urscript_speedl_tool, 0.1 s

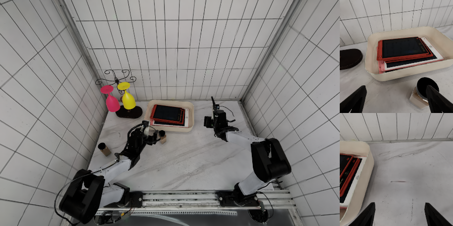R 269 760 570, -1 58 82, 100 3 -1, 69. L -128 736 467, 27 36 89, 95 2 -30, 84. Camera 892, -1 77 63, 100 1 0

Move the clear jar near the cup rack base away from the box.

speedl(in_tool([0.035, -0.091, 0.039, -0.04, -0.48, 0.03]), a=5) # right
rq_move(84) # right
speedl(in_tool([-0.033, 0.112, 0.021, -0.32, -0.21, 0.13]), a=5) # left
rq_move(27) # left
